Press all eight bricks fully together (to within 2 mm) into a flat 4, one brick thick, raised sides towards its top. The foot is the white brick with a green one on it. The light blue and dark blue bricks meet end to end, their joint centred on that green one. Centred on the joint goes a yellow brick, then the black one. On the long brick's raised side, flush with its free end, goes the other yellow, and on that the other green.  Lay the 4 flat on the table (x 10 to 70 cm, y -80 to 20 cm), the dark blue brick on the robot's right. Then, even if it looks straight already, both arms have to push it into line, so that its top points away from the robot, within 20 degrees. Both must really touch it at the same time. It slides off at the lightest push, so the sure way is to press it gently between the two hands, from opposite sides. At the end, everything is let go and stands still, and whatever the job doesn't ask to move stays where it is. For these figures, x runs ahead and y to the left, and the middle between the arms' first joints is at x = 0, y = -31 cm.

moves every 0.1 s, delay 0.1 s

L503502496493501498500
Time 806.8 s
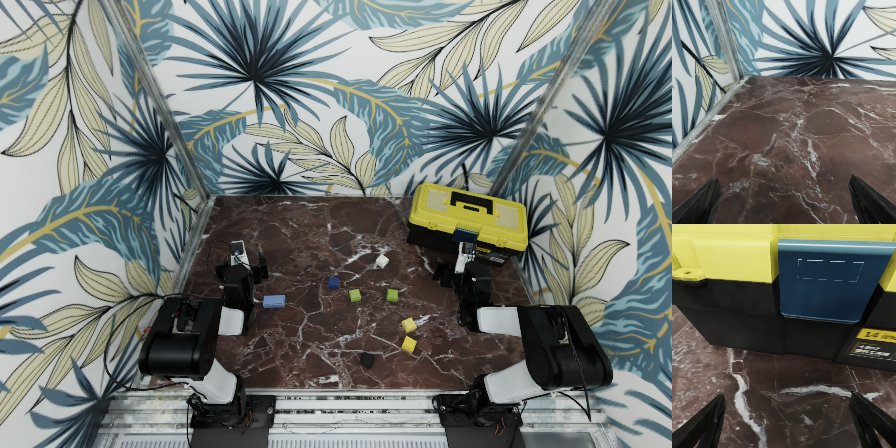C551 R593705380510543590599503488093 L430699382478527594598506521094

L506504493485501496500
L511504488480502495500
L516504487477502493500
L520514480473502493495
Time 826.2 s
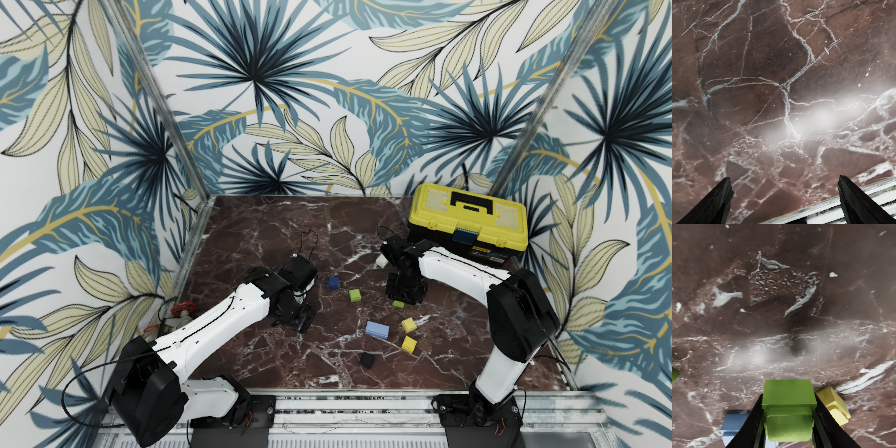C551 R549712345497600500594503467031 L473699332506599515590501457077

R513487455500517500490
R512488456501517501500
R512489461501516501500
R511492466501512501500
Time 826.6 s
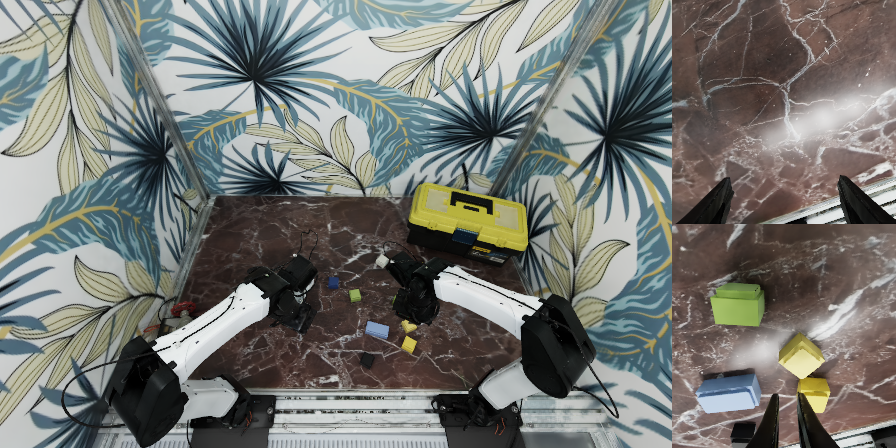C551 R552709331497600500589503455014 L473699332506599515590501457077

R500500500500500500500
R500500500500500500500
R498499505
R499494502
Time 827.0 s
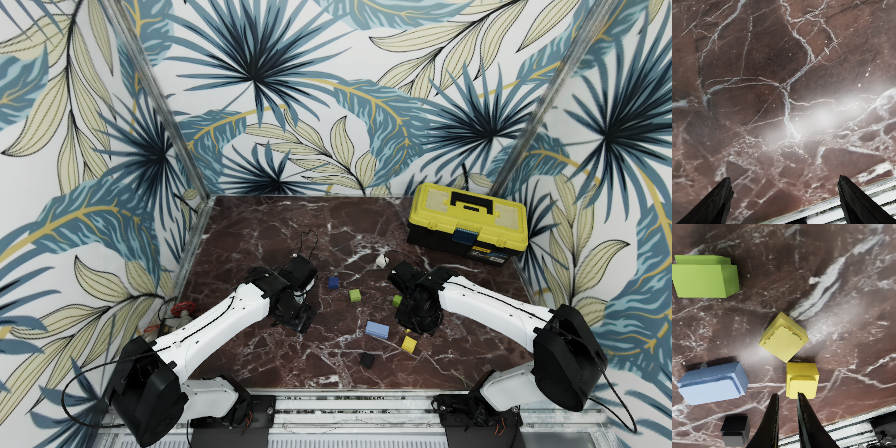C551 R552710328498600498588501453014 L473699332506599515590501457077

R500493503
R500493503
R500487511496501505509
R499480519489501508509
R498479532485500509515
R497485536483497509510
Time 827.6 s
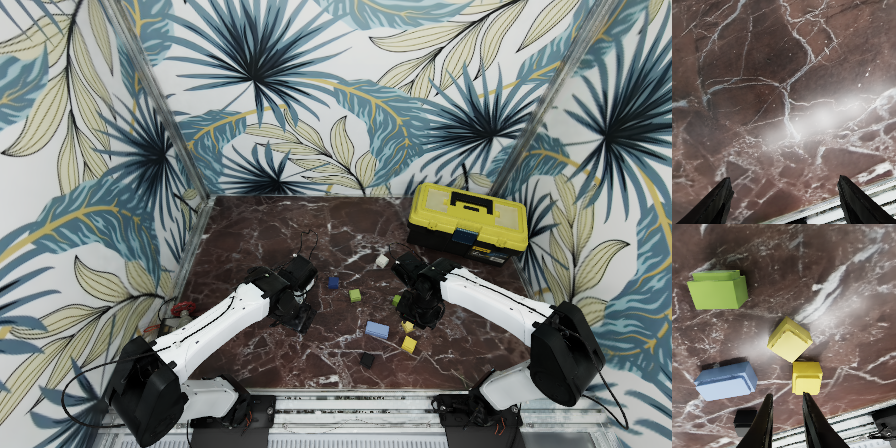C551 R552706335491599493585504448027 L473699332506599515590501457077

R498492527483495507506
R499495524483494508510
R499495521483495508510
R499496521484495508505
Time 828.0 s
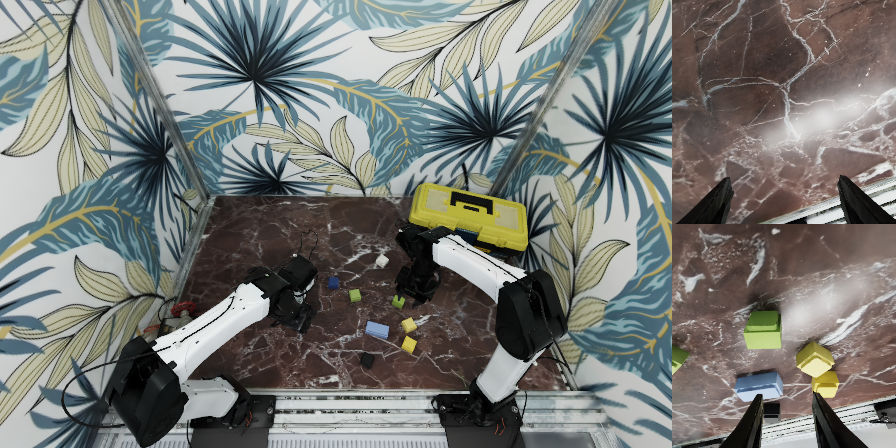C551 R551705347484596479586502448041 L473699332506599515590501457077

R501497512487496506500
R500499506491496504510
R501500503494497502510
R500501506496497501505
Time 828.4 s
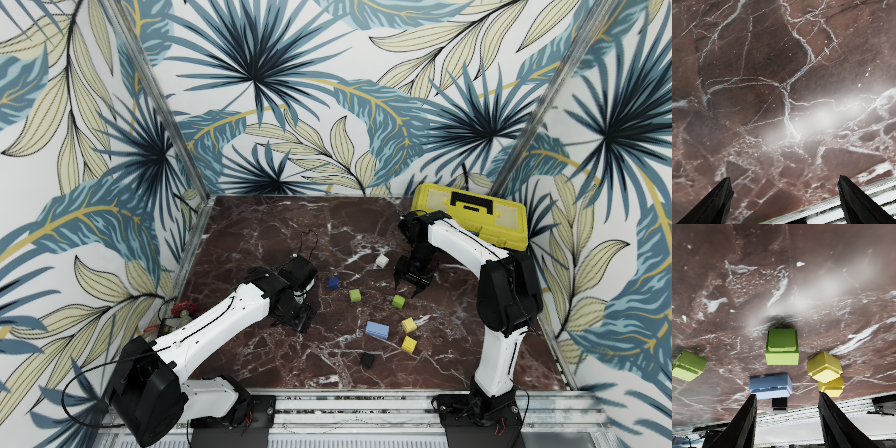C551 R551705353481594471586502450051 L473699332506599515590501457077

R501502507497498501500
R501504503497499501500
R502505500497499501500
R501507498497499501500
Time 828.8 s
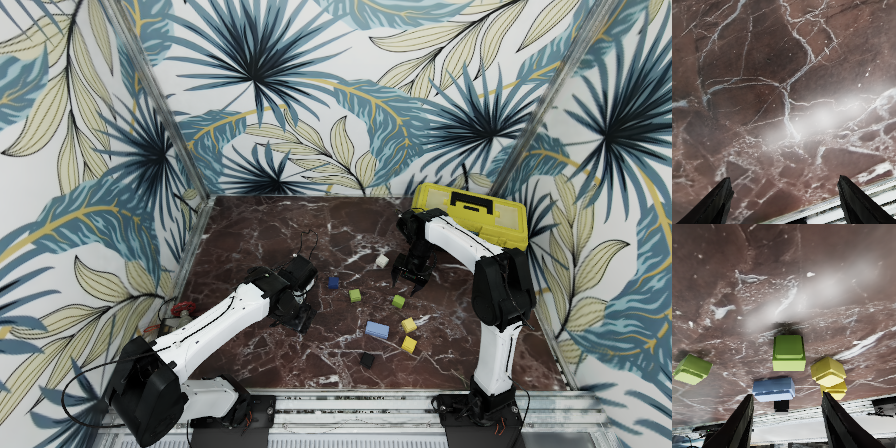C551 R550706355481593470587502450051 L473699332506599515590501457077

R501510497497499501500
R501511497
R501509497
R501507498
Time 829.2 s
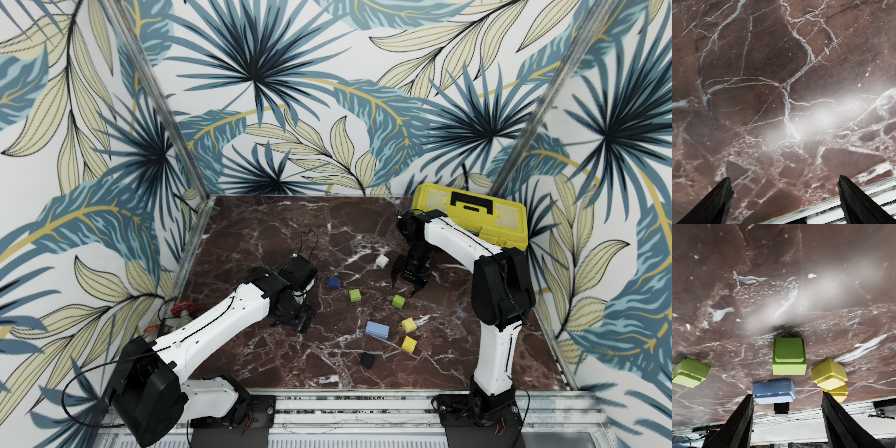C551 R550708355480593470587502450051 L473699332506599515590501457077

R501505498
R501505497
R502504497
R502504497
R502504497
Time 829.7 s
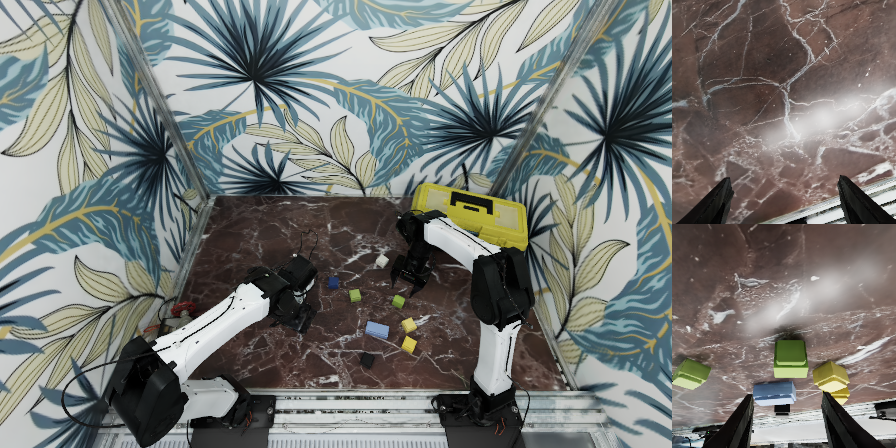C551 R550709355480593469587502451051 L473699332506599515590501457077

R502502497
R501501497
R501500498
R501499498
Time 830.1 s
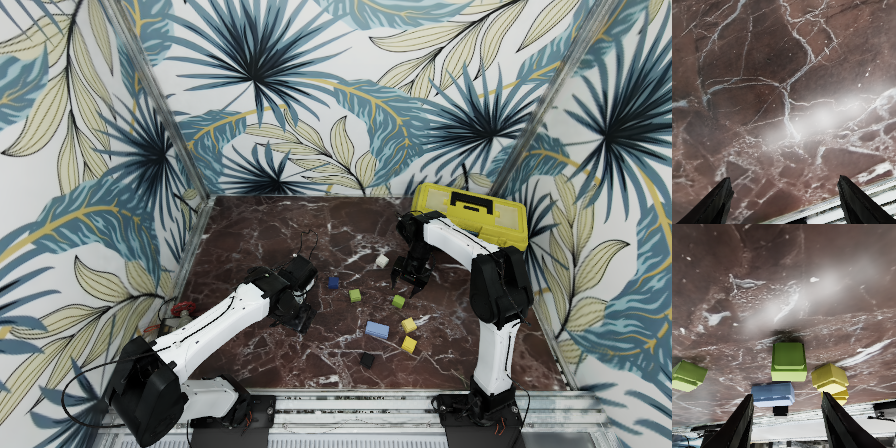C551 R550709354480593468587502451051 L473699332506599515590501457077

hold
hold
hold
hold
hold
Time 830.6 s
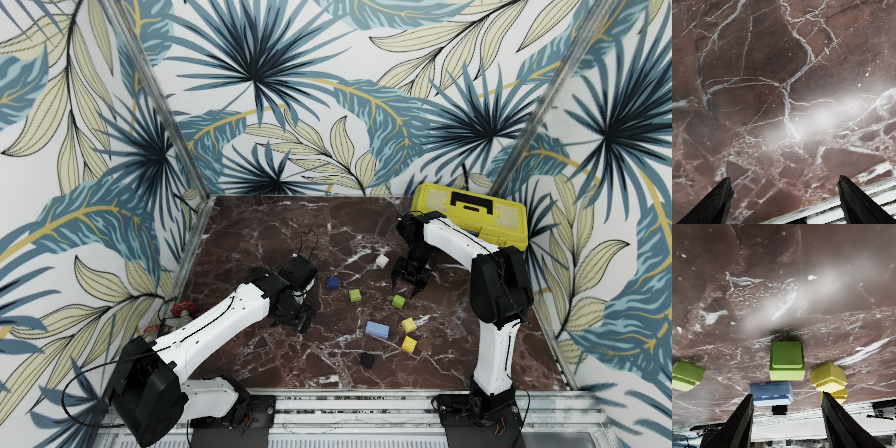C551 R550709354480592467587501451051 L473699332506599515590501457077

hold
R499509497499500499500
R498517494498500497500
R498516496
R497518500
R495518502
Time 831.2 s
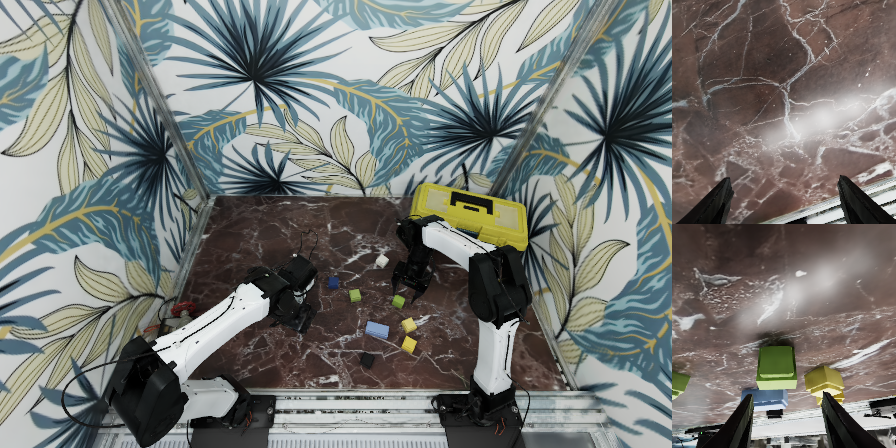C551 R551713351481591464587498451051 L473699332506599515590501457077

R495515502503500499500
R495515503503500499500
R495513505503500499500
R495514504503501499500
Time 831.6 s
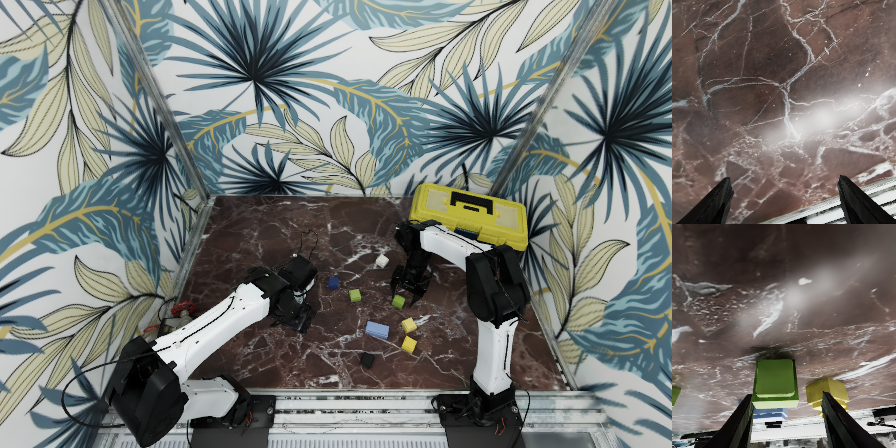C551 R551717351482591464588498452051 L473699332506599515590501457078

R496512503
R496511503
R495511503
R495512503
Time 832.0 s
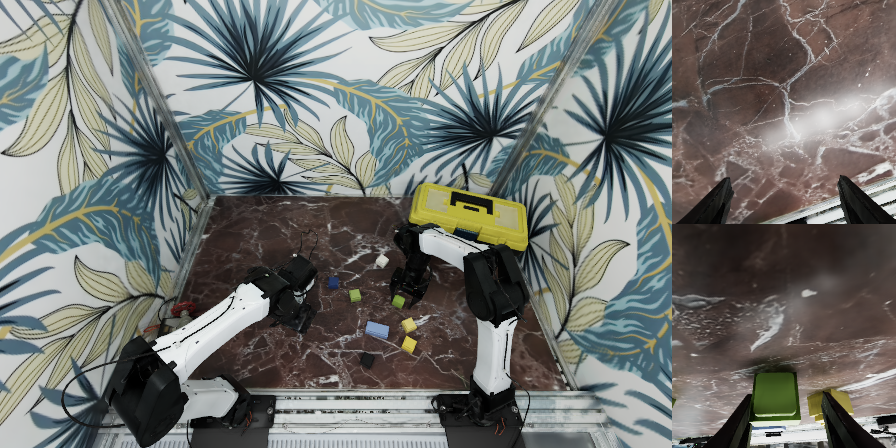C551 R551719350482592464587499451051 L473699331506599515590501457078

R495510502
R496507503
R496504504
R497504504
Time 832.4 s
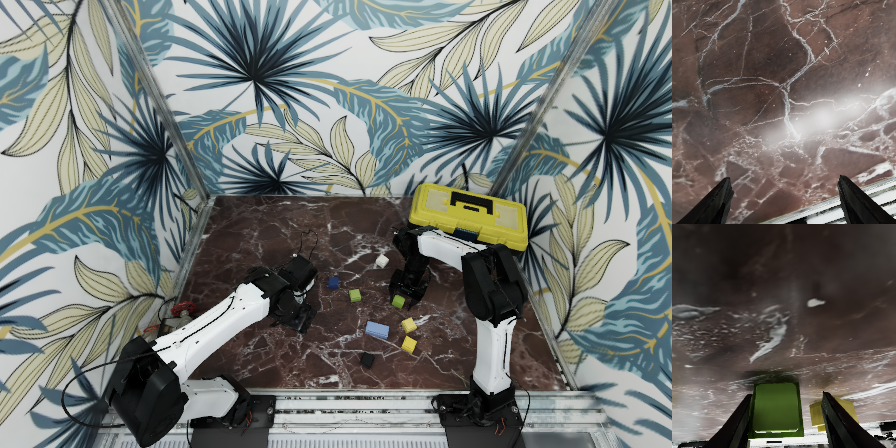C551 R550721350482592465587499451051 L473699331506599515590501457078

R497503503
R497503503
R497503503
R499502502
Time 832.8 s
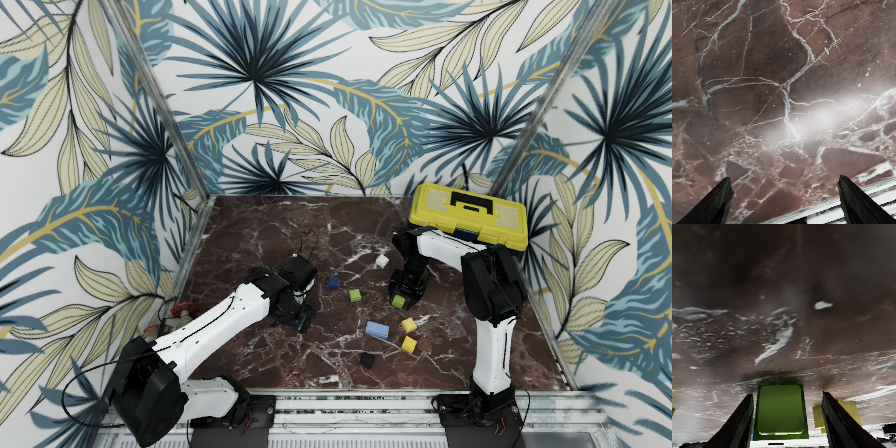C551 R550722351482592465587499451051 L473699331506599515590501457078

R500501502
hold
R500500501500500500463
R500500501500499500463
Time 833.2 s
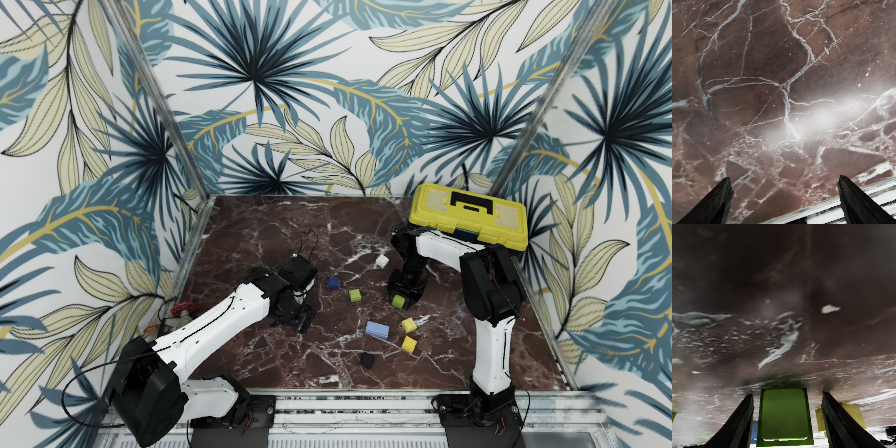C551 R549722351482592466587499451034 L473699331506599515590501457078

R500499501500500500480
R500499501500500500484
R500499501500500500484
R500499501500500500484
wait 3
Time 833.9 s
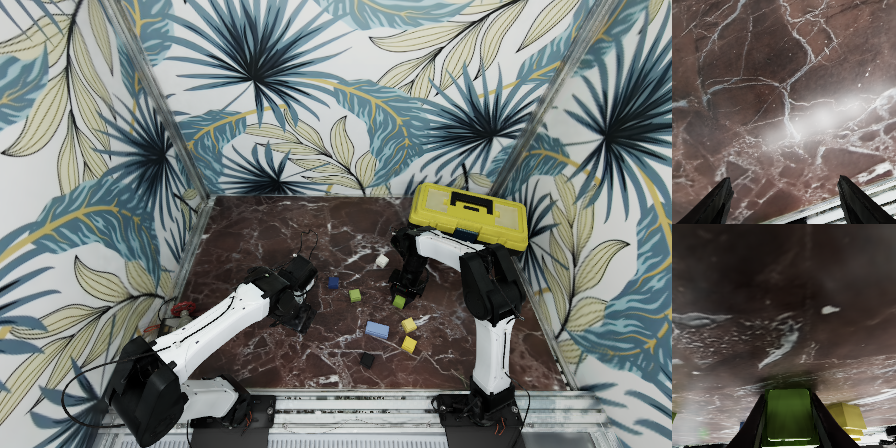C551 R549722351482592466587499451031 L473699331506599515590501457078

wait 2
R500489500
R500479499
R500469499
R500463498
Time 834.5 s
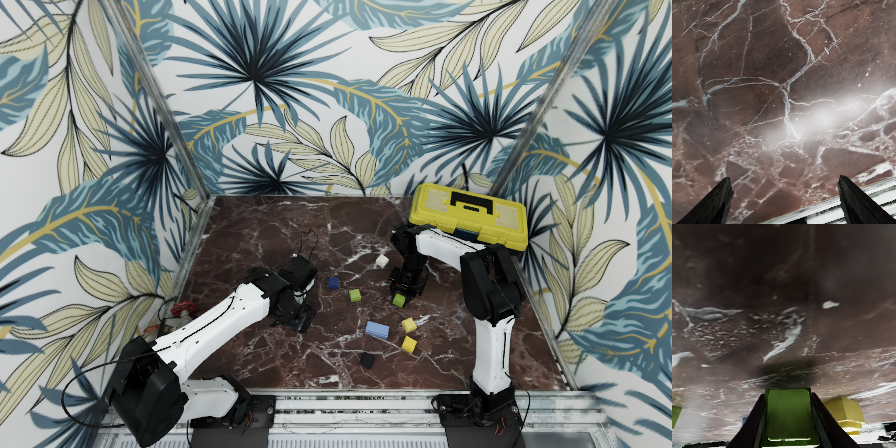C551 R549720352482592465587498451031 L473699331506599515590501457078

R501460497
R501458496
R502466496508497497490
R502474497514495494490
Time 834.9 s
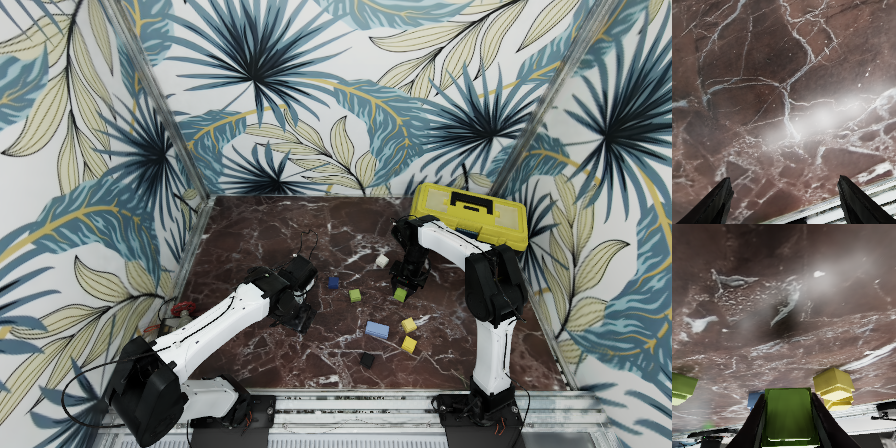C551 R549711353483592466587498451031 L473699331506599515590501457078

R501480501520494491490
R502486505522494490490
R503490513525495490490
R503493518526496490490
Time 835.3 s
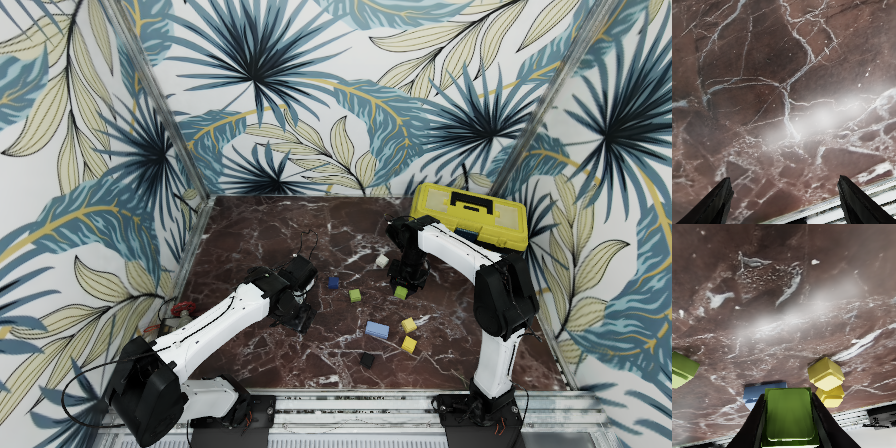C551 R548707352495598481591497459031 L473699331506599515590501457078

R502493521527496491490
R501492523528496492490
R501491524529495492490
R501491525530495493490
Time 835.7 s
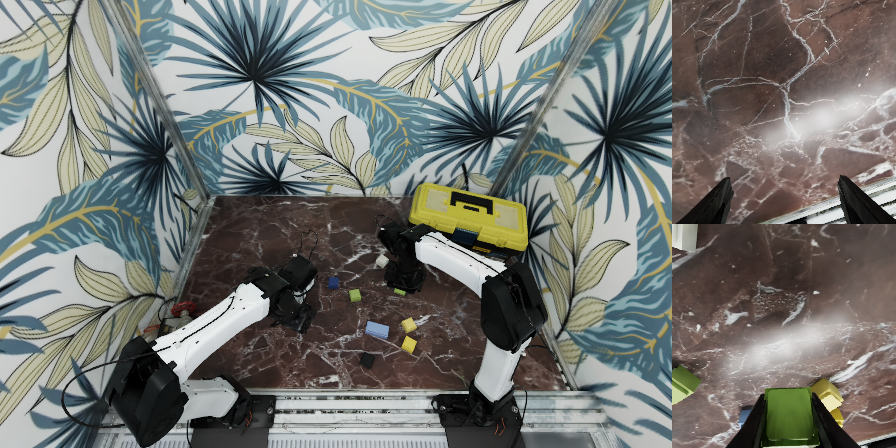C551 R549707355505600502593496464031 L473699331506599515590501457078

R500490527531495493490
R500489528532495494490
R499488529532495494490
R498487529533494495490
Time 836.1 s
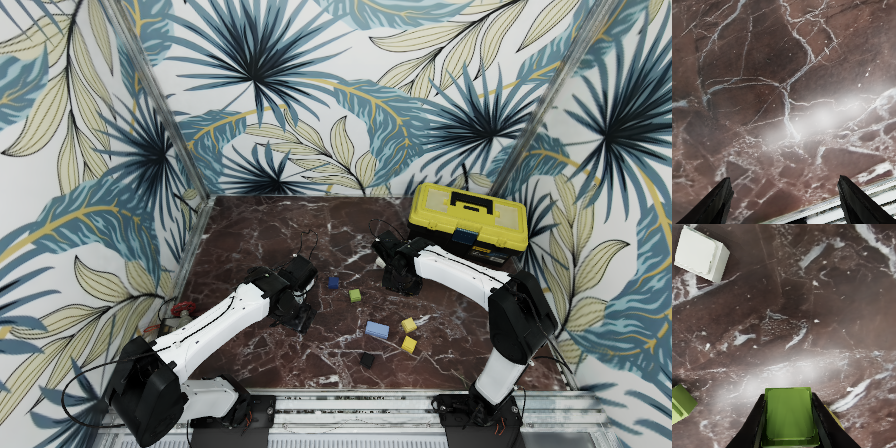C551 R549709359514596525595494469031 L473699331506599515590501457078

R497486530533494496490
R497485530533493496490
R496484531534493497490
R495482531535493497490
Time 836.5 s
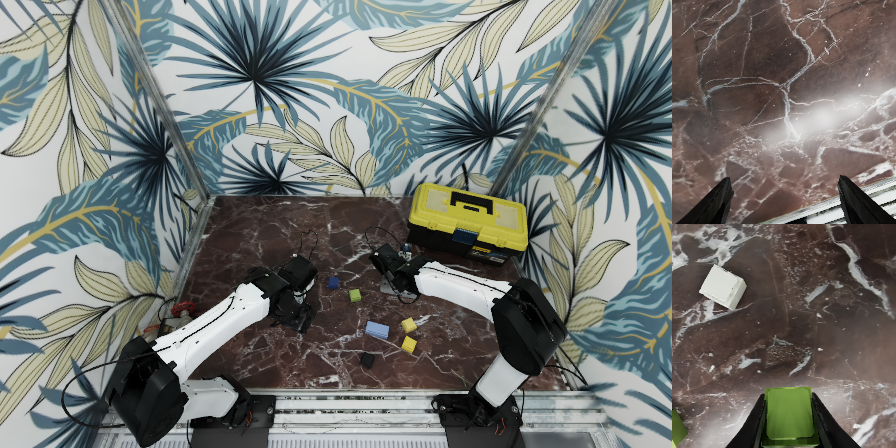C551 R550711363517586548597494476031 L473699331506599515590501457078

R494481530535493498490
R492479530536493499490
R492478529536494500490
R492477528537494501490
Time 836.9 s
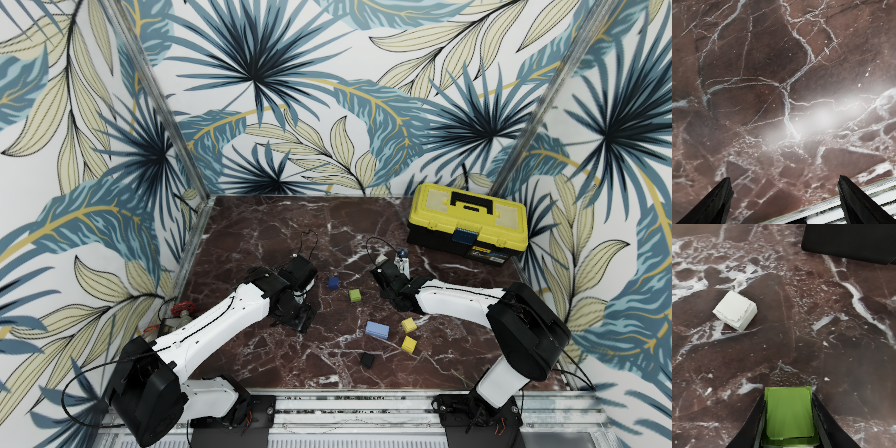C551 R550713367517573566598492482031 L473699331506599515590501457078

R491476525537494502490
R492477521537494502490
R492488517529496503490
R493494515522498505490
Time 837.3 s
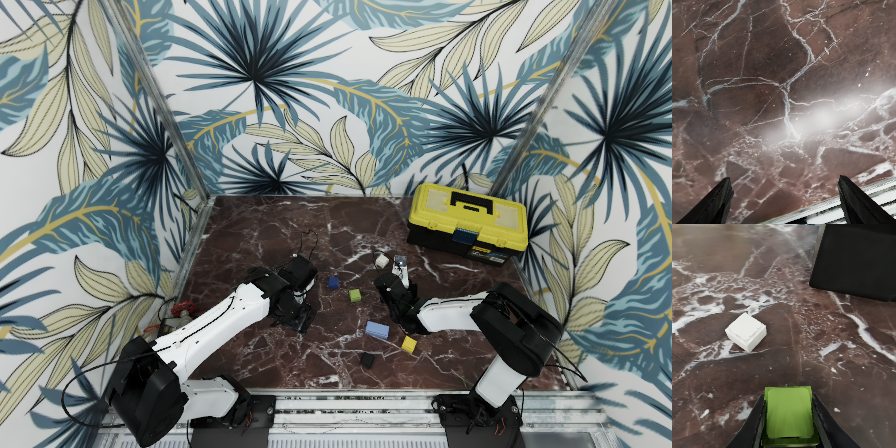C551 R550716370513552584599492490031 L473699331506599515590501457078

R493488513516499506490
R495490510513500507490
R497493507511501506490
R500501505509501504490
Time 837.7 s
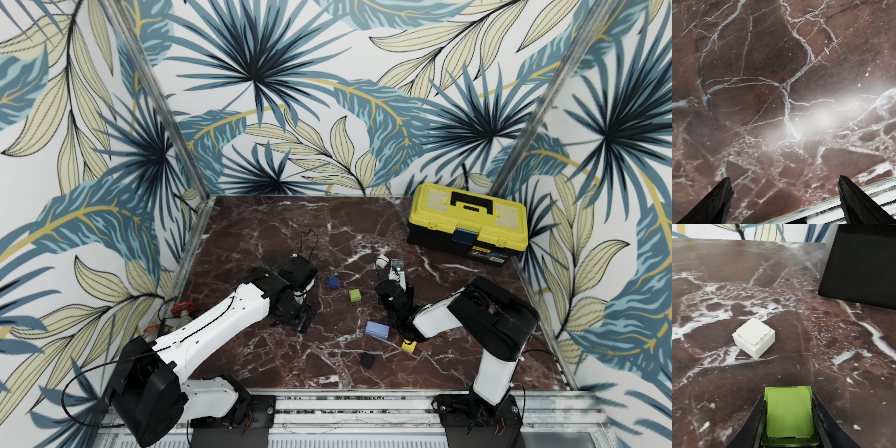C551 R548718373511546588599495491031 L473699331506599515590501457078

R502499503507501503490
R501495503507501504490
R501492504507501504490
R502495503506502503490
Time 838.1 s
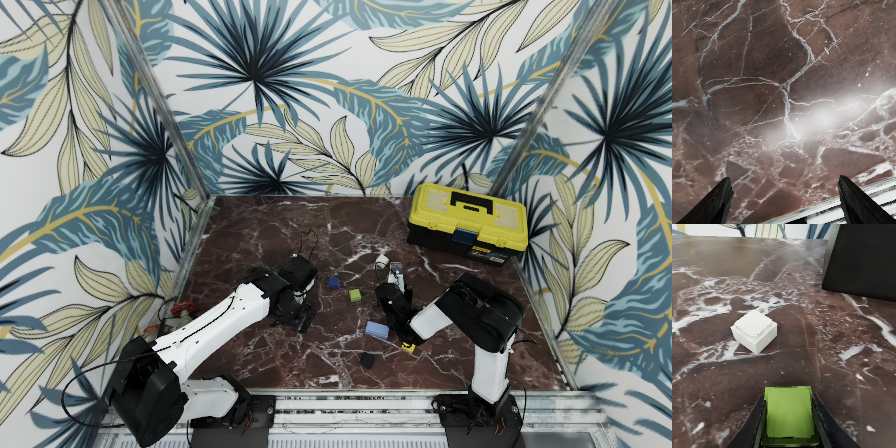C551 R547722373510544589599496491031 L473699331506599515590501457078

R502498502506502503490
R503499502505501503490
R503500501504501502490
R503502500
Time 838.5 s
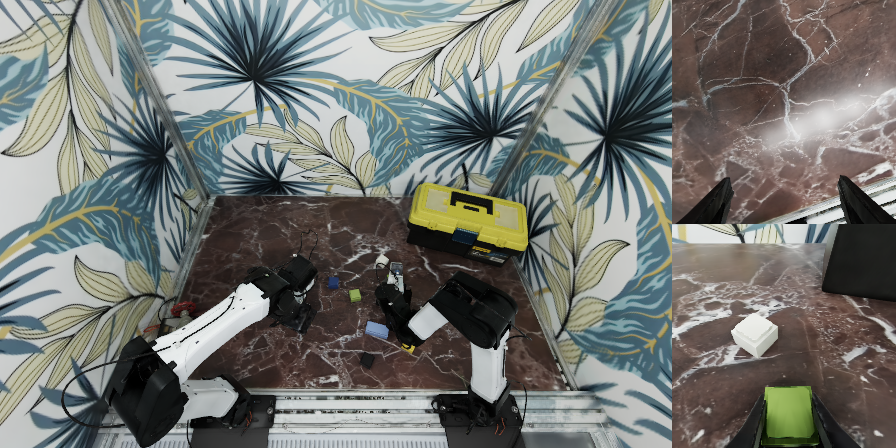C551 R547722374510541591599498489031 L473699331506599515590501457078

R503503499
R503503498
R504503498
R504503497
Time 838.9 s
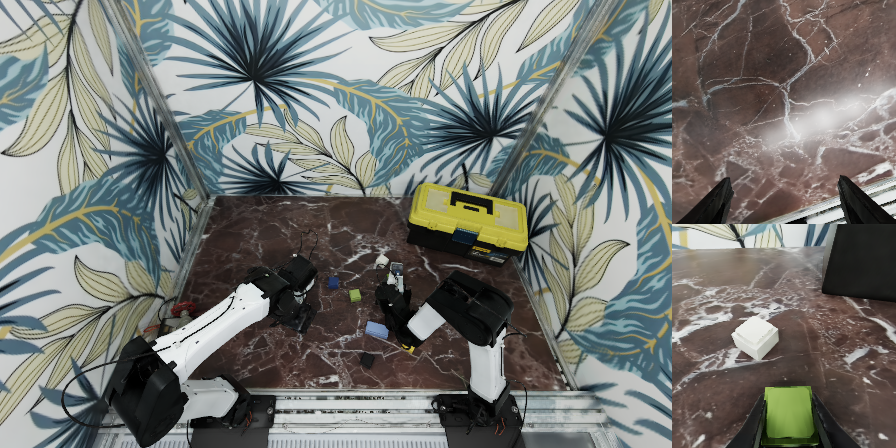C551 R547722375511540591599499489031 L473699331506599515590501457078

R504503497500499499521
R504503497500499499521
R503503497500499499516
R501503497
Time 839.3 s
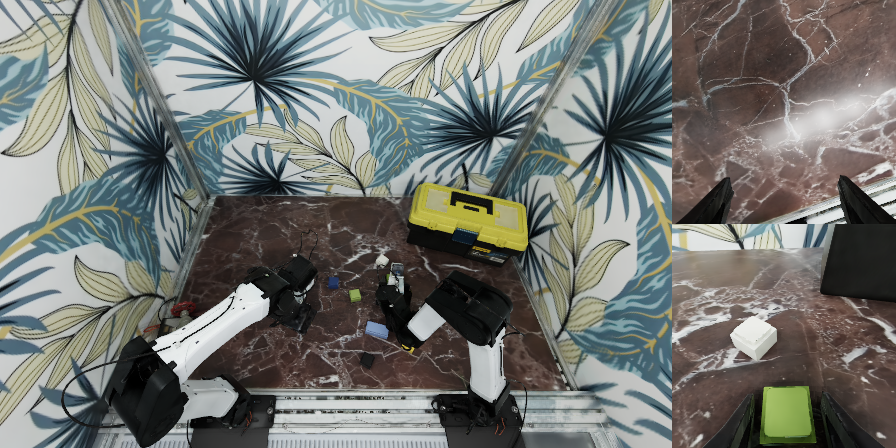C551 R547722374511539592599500489051 L473699331506599515590501457078

R501503498
R501503498
R501503499
R500503499
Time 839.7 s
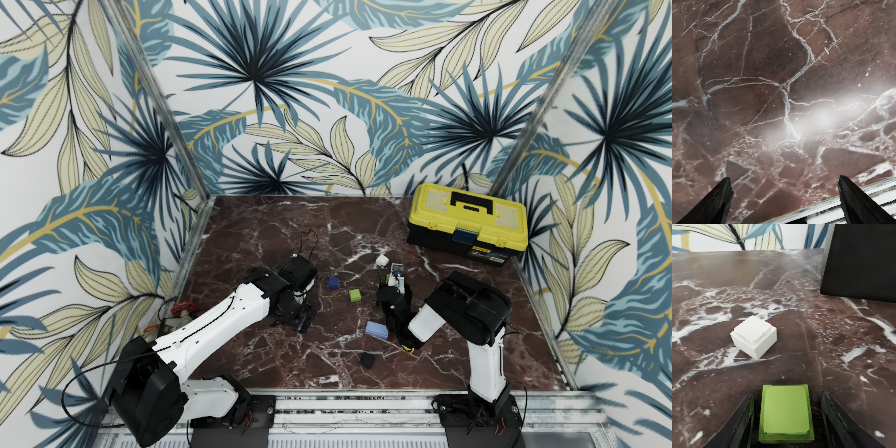C551 R547722374510538592599500489051 L473699331506599515590501457078

R501503499
R500503499
R500503499
R501503499
R501503499
R501502499
R501502499
R501502499
R501502499
R501502499
R501502499
R500502499
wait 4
R500497496
R500492492
R501486488
R499480485
R497474485
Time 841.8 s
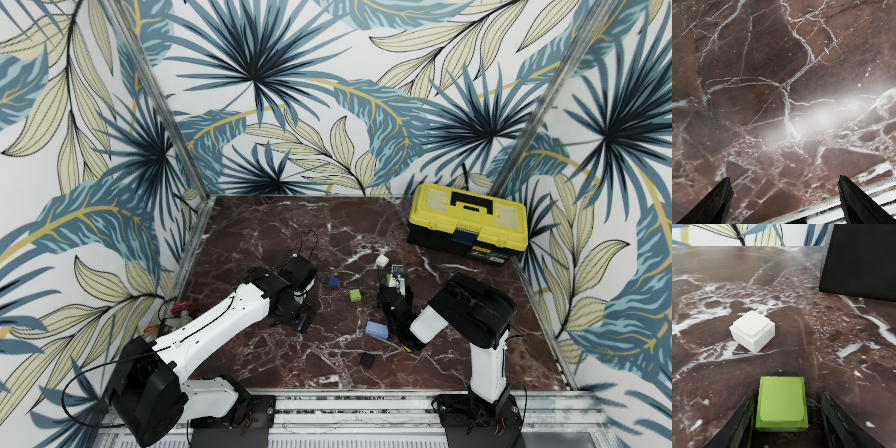C551 R548722371510542590599495491051 L473699331506599515590501457078

R496468486503502503500
R497469494498504507500
R497469502493505509500
R495469509489506512500
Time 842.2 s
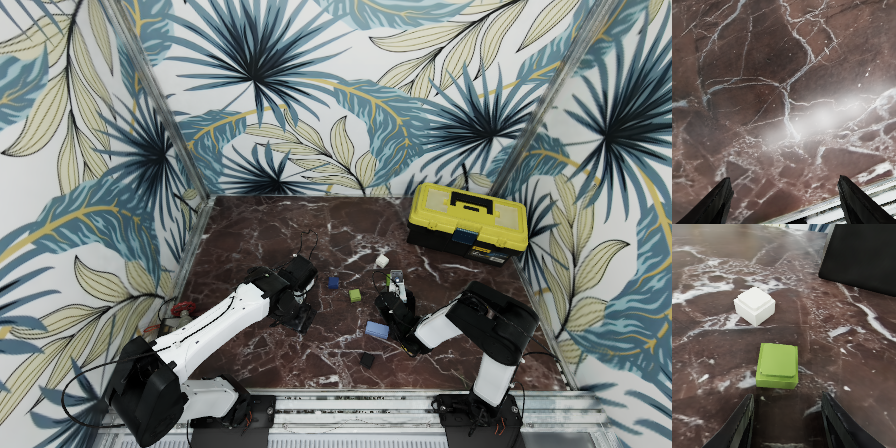C551 R549721364511551585599488494051 L473699331506599515590501457078

R492470513486506513500
R493475512484506513500
R494478511482505512500
R493479510482504512505
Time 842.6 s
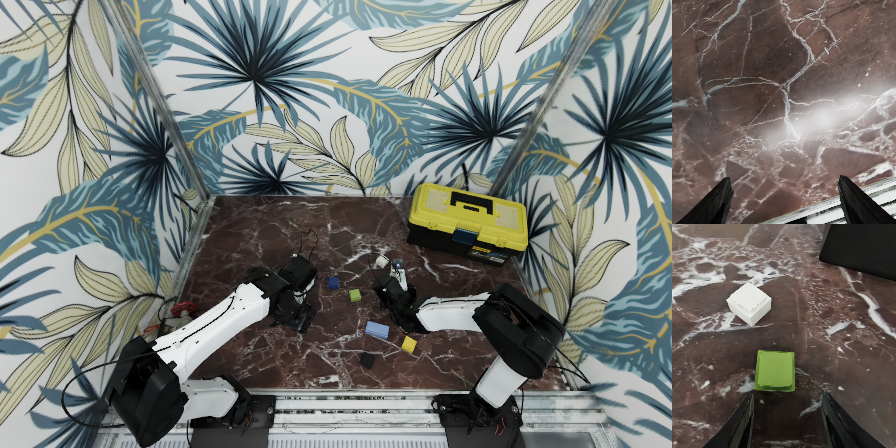C551 R549719366513570571599490492051 L473699331506599515590501457078

R492477511483504512505
R490477512483504512500
R490481513483504511500
R490485513482504510500
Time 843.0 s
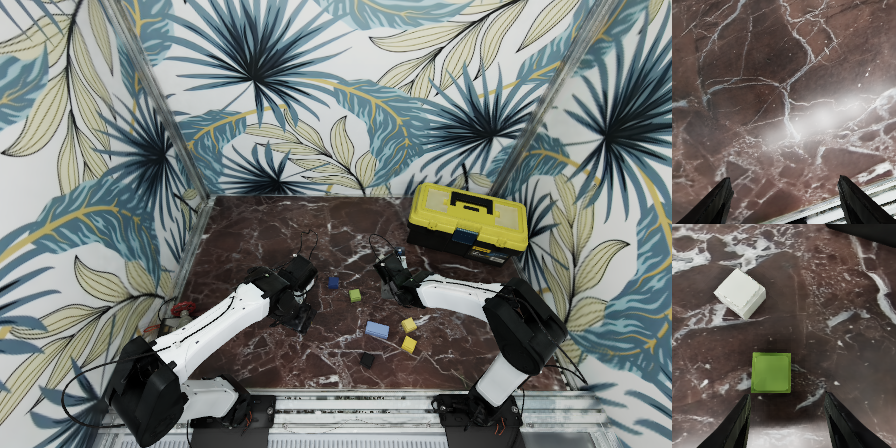C551 R549717367511584553599492492055 L473699331506599515590501457078

R491487512482504509500
R491486512482504509500
R491485513483503509500
R491485513483503508500
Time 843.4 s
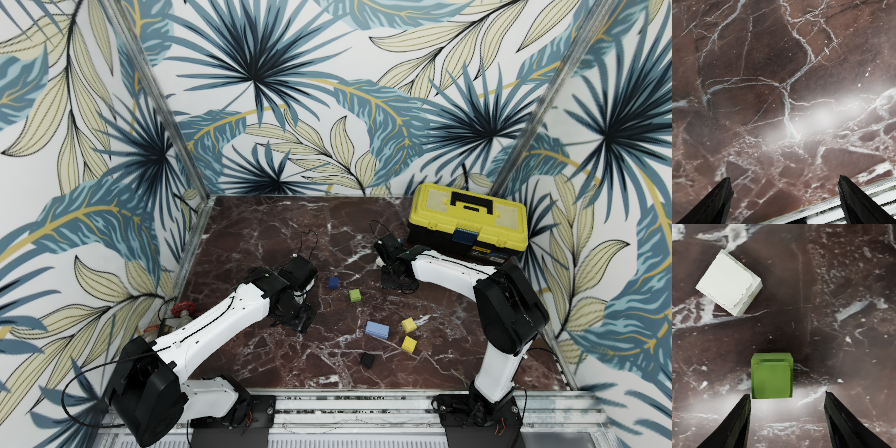C551 R549718368508596525599494490055 L473699331506599515590501457078

R492486512483502508500
R492487510483501507500
R493487508483501507500
R493487507490501506500
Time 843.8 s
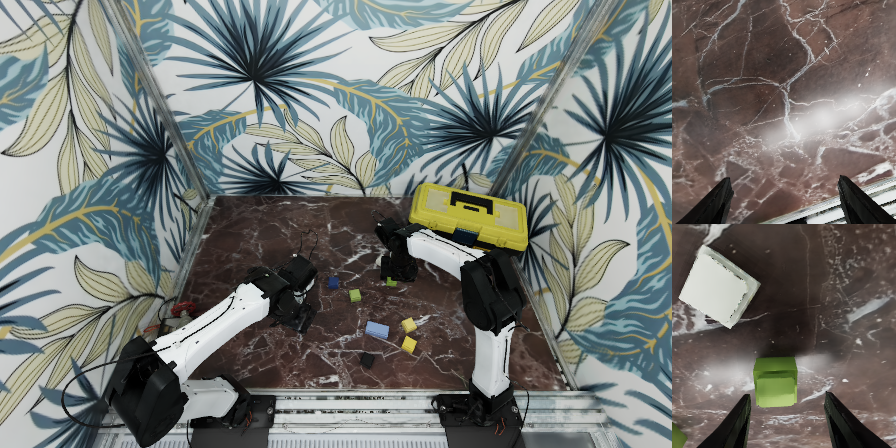C551 R548718369504600500599496489055 L473699331506599515590501457078

R493486508497500505500
R494485508503500504500
R493485515507500504500
R491485519510500504500
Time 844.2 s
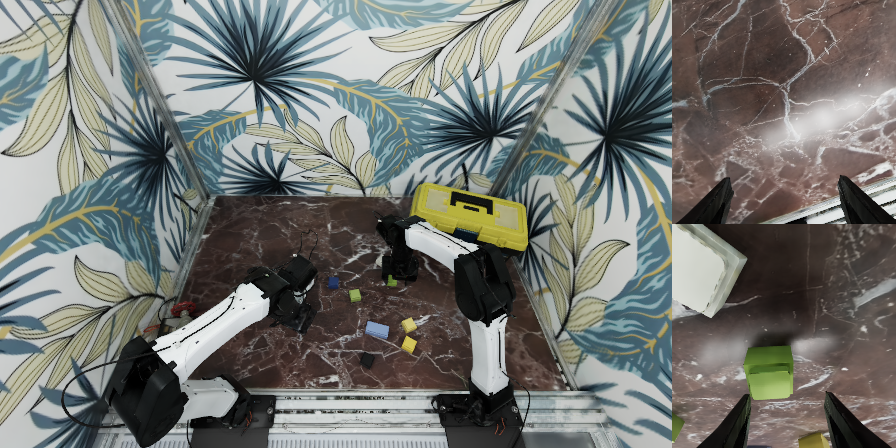C551 R549718366504599489599495489055 L473699331506599515590501457078

R491486521511501503500
R492487520510501503500
R494488517509501503500
R497491511506501502500
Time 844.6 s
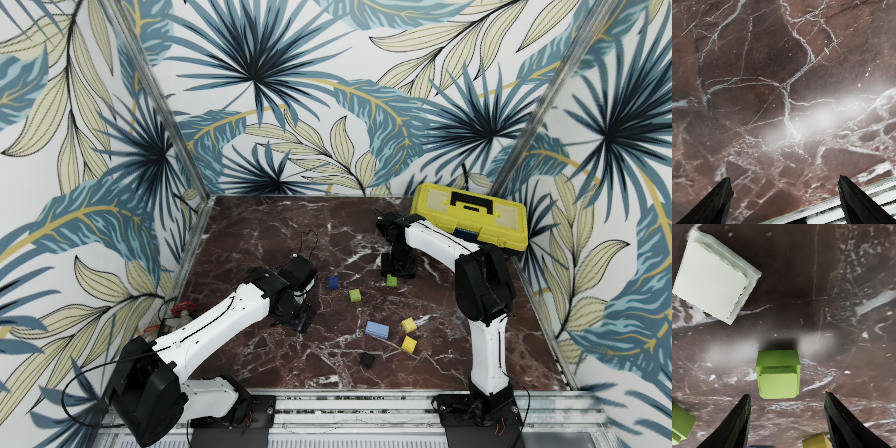C551 R547716370501600494599498489055 L473699331506599515590501457078

R499493506504501501500
R500493504503501500500
R500494503
R501495502
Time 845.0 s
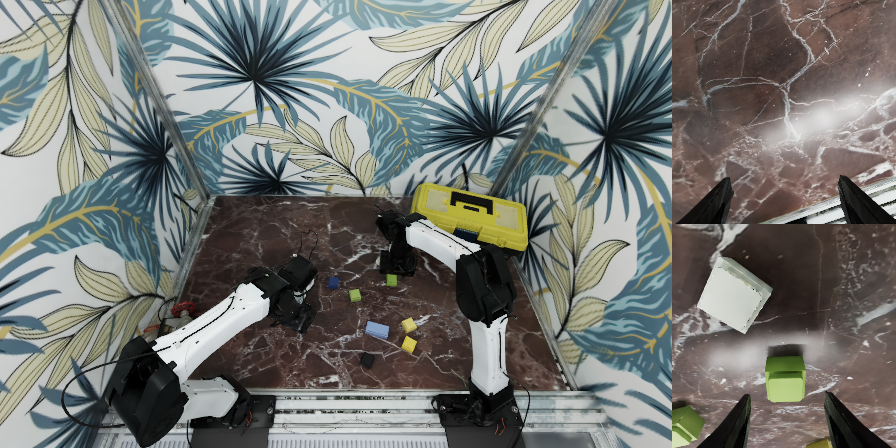C551 R547715371500600497599499489055 L473699331506599515590501457078

R501498500
hold
hold
hold
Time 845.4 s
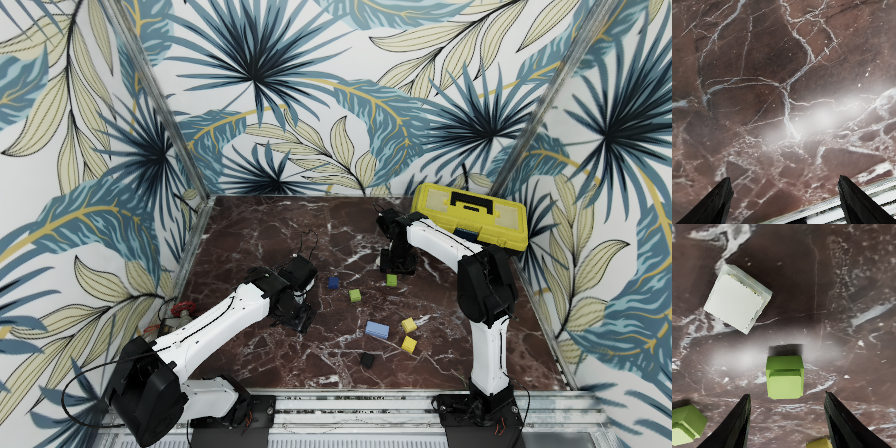C551 R547714372500600498599499488055 L473699331506599515590501457078

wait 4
R500507498
R500512498
R500516498
R500517497
R500517498499499500500
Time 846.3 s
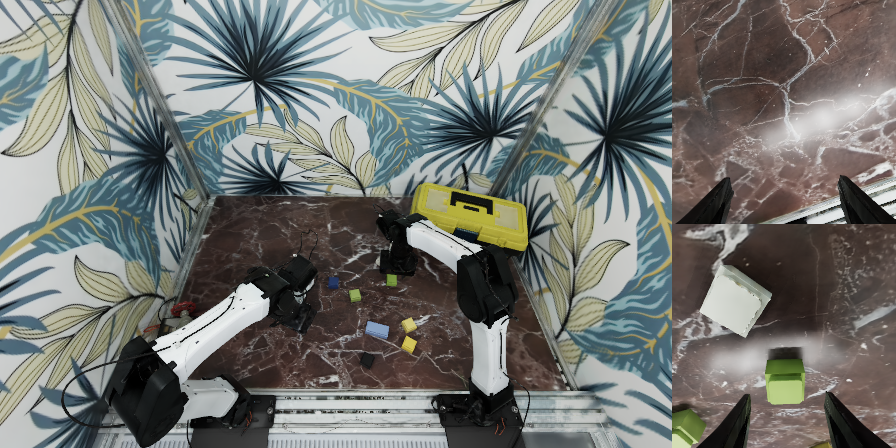C551 R547716372500600499599500488055 L473699331506599515590501457078

R500515498
R500516497
R500517497
R500519496
